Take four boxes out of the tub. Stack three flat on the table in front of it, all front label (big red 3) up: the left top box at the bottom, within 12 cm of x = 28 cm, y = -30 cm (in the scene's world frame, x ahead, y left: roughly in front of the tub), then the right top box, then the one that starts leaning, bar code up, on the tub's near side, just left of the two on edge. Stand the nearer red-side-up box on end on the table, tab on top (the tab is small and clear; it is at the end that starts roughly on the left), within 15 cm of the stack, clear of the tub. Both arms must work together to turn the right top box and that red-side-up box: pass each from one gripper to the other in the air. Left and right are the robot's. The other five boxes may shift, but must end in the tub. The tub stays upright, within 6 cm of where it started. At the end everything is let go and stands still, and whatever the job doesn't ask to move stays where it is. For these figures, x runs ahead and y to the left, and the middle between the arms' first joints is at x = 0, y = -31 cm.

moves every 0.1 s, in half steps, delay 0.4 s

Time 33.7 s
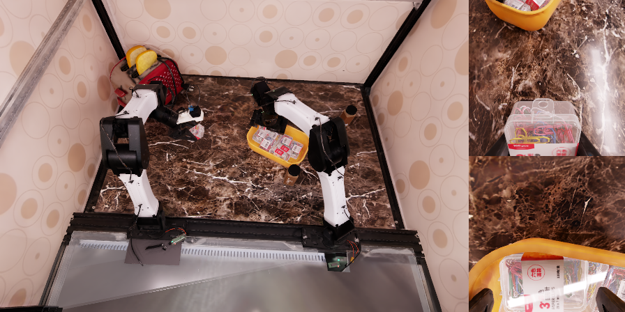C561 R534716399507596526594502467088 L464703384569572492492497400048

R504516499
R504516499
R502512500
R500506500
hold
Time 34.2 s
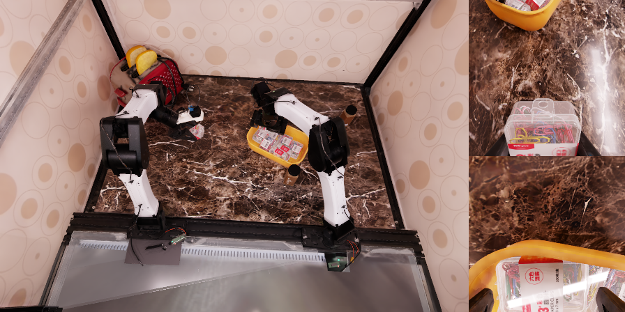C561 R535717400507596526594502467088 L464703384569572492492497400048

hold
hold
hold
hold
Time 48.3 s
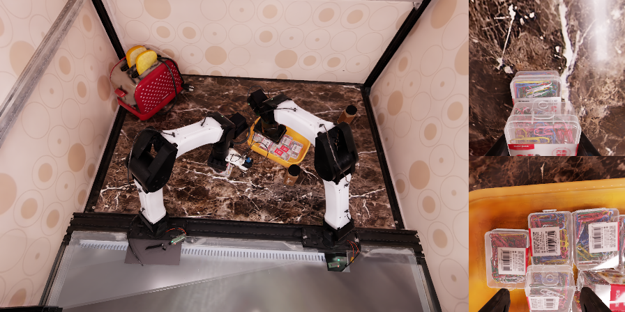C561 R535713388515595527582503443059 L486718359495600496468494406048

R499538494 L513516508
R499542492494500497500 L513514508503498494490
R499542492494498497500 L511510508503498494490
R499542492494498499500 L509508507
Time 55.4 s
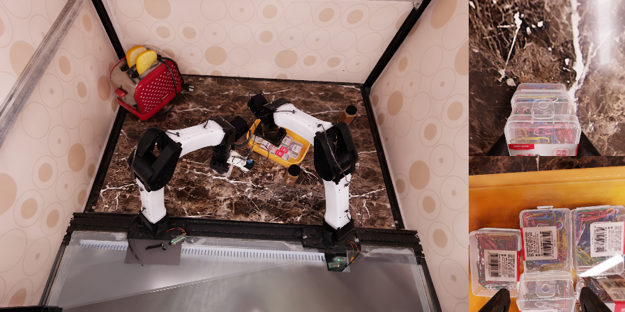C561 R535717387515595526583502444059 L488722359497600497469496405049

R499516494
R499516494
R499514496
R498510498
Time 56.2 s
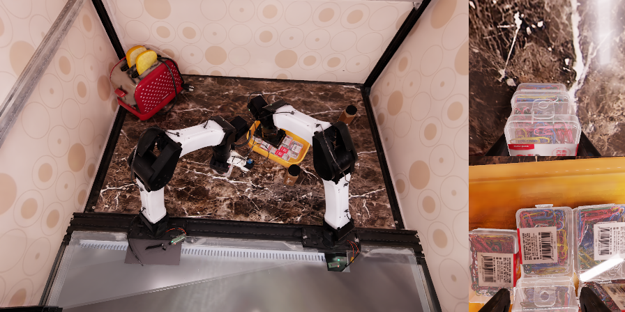C561 R535719387515595525583501444059 L488722359497600497469496405049

hold
R500498500500500500476 L500502500500500500524
R500498500500500500476 L500502500500500500524
R500498500500500500486 L498500500500500502518
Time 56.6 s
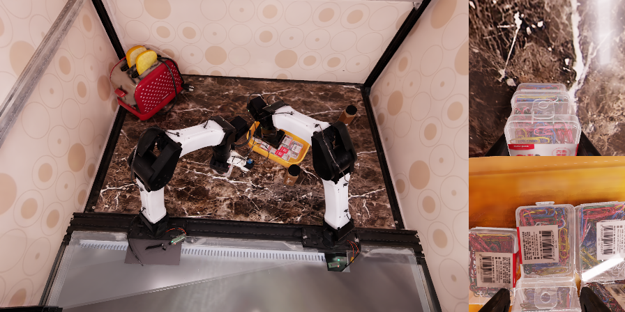C561 R535720387516595525583501444059 L488722359497600497469496405049

R500498500500500500486 L494492499
R500498500500500500486 L494490501
L494490501
R502484502 L494480501
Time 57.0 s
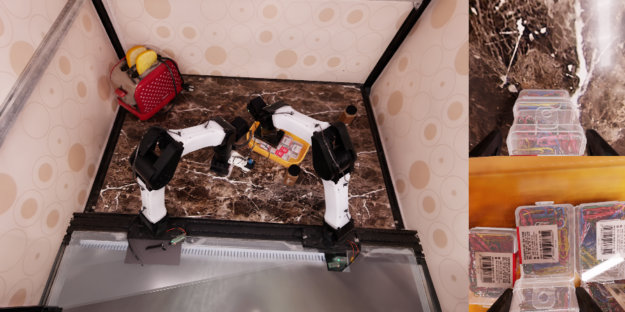C561 R535720387516595525583501444049 L489723360498600496469496405071

R502468502 L494470501
R501432504 L497444504
R502400512 L501422506
R502386510507496505490 L501412506503498492500
R506388503507492507490 L495414503500496488500
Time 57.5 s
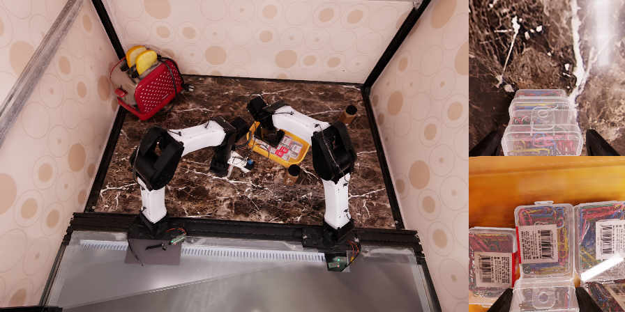C561 R536719386516596524583500444049 L488723359497600495470494405071

R509406491512480512490 L492430499493492481500
R503408492519470521490 L492442499486490472500
R497414493526462528490 L496450501483488465500
R492422501532458531490 L502452500482488461500
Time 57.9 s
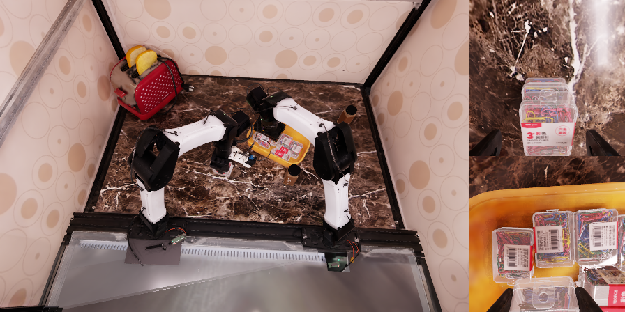C561 R534708388515595526583502444049 L489714360499600496470496405071

R482432509535454534490 L508452499482490457500
R474434512537452536490 L512450498483490455500
R468434511539452536490 L512450498483490453500
R463432506540450539490 L513450496481490453500
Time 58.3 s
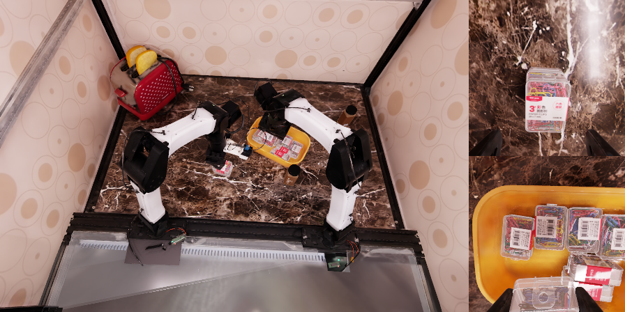C561 R536698384502594533589513457049 L487709361511599488478491403071

R457432501542450539490 L511452494481490453500
R456432497544450539490 L511452492481490453500
R454432497546450540490 L509452491481490453500
R454428497546450540490 L509450491481490453500
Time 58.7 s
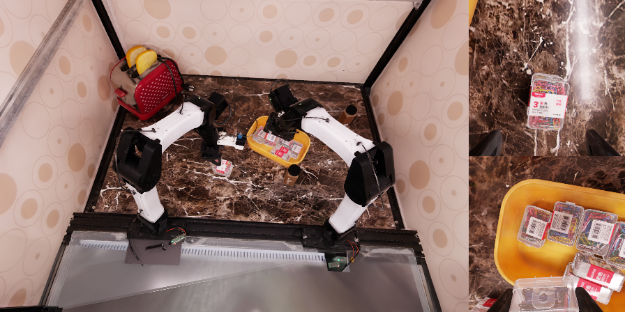C561 R536695381484590540593528474049 L487705362529594482483486402071

R452426497546450542490 L509450491481490453500
R452422497548450542490 L511450492481490453500
R453422491548450542490 L511450492481488453500
R453420489550450542490 L511450492483488451500
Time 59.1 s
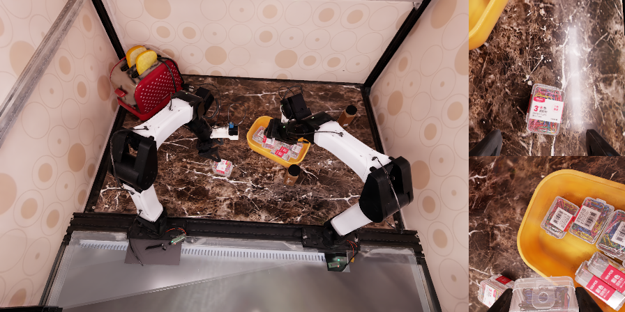C561 R534693376463581545590543497049 L487701363548584476488480403071

R454416485550448542490 L517452495483488451500
R456414483552448543490 L523452497483488451500
R456414481552448543490 L530450503486486449500
R457414477554448545490 L533454507486484449500
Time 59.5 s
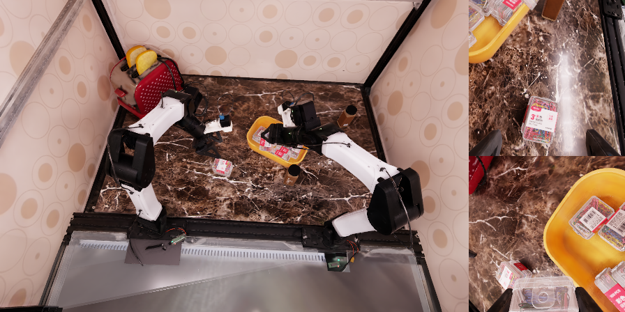C561 R531691372442568544580556520049 L487697363565571473491472405071

R457414475554448545490 L533456509485484451500
R460412473554448545490 L532452513488482449500
R457416479556448543490 L530448515488482449500
R458424485554450541490 L528446516489482452500
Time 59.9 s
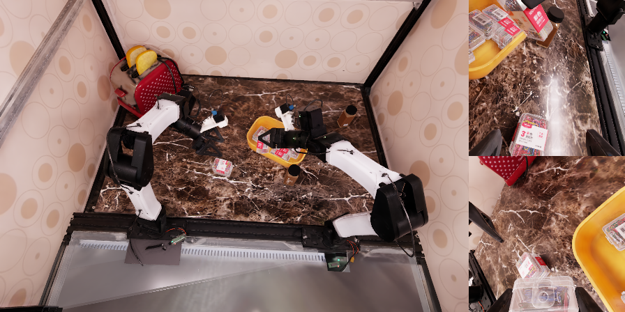C561 R527688369423552538564564541049 L489694362579554471492463408071

R467442491545460533490 L522448518494488461500
R473452494540466529490 L519450519497490465500
R477452494536470526490 L518454517501494468500
R478454497537472524490 L517458511501494470500
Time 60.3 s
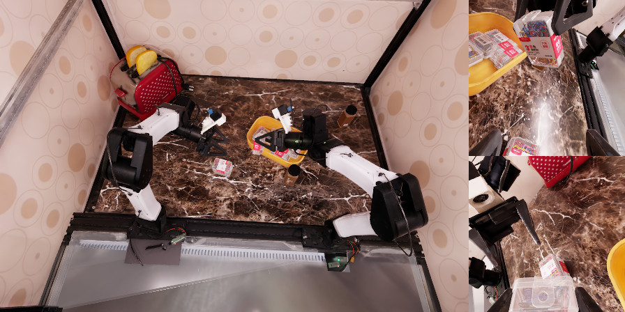C561 R522684366409532527542567562049 L494693362590535475493454412071

R481458495535474524490 L514456512503494470500
R486460496529480519490 L512454512508498477500
R489462494527480518490 L512452512510498477500
R487464494527480518490 L515450510510500477500
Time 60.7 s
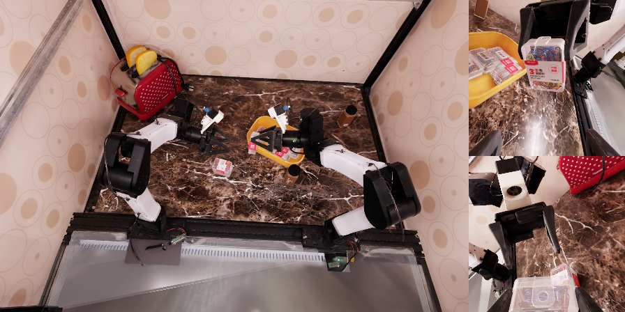C561 R518682366403519517526564573049 L496691363596521480494448415071

R489468494524482516490 L510460502509500481500
R493468493520486513490 L508460501512502486500
R497464491519490511490 L506462503516504488500
R497466493517492509490 L504472499515504492500
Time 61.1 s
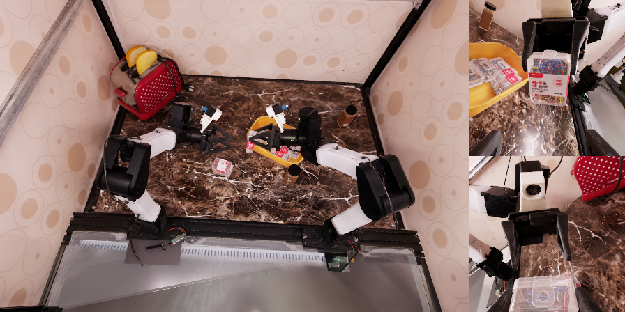C561 R516682366401512511516559579049 L498690365598513484494444417071

R499470494515492508490 L503478494513504494500
R499472494513492506490 L503484494511504496500
R499476496513494506490 L503486496509502497500
R500480498510496504490 L500490498507502497500
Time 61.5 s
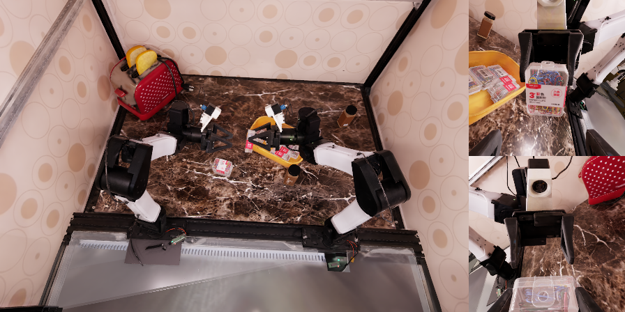C561 R515681367401508508511557581049 L499687366599507485491445417071

R500484502508498503490 L500494498
R502488502
R501490504
R501492504
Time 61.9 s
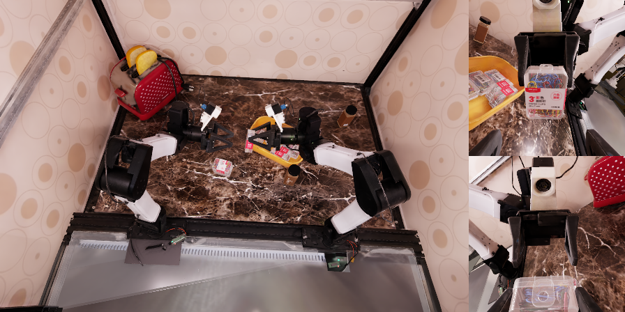C561 R515680366400506505508555583049 L499685365598506483489448416071

R501496504
hold
hold
hold
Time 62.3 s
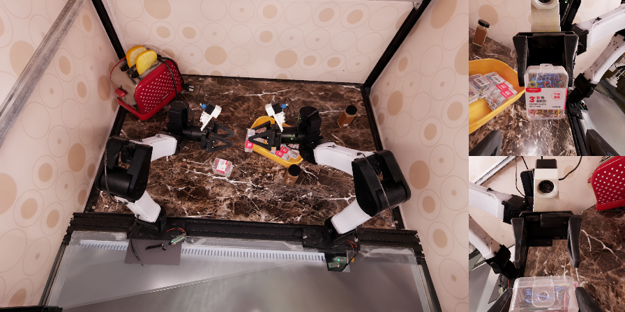C561 R515679365400505504506553584049 L499685365598506483488449415071

L510502500502498502500
L523502497
L539504496504496503500
L545504499506494503500
L544504505506492503500
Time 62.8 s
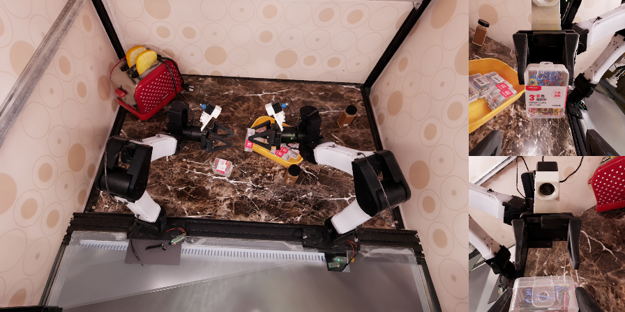C561 R515678366400505504506553585049 L499685365598506483488449415071

L530504513506490503500
L524508516504490503500
L522510518501490504500
L524512516499492504500
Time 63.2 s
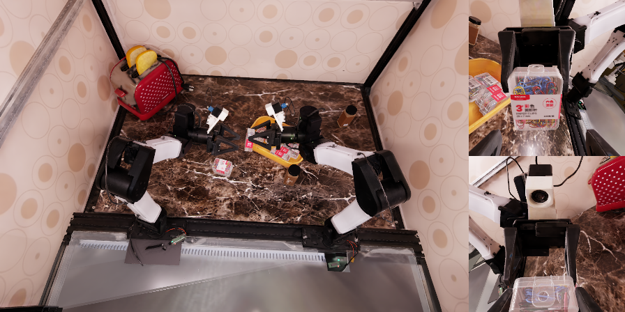C561 R515678366400505504506553585049 L505684362598507480486450414071

L524512516500492502500
L522510518500492502500
L522512518500494502500
L522512518500494502500
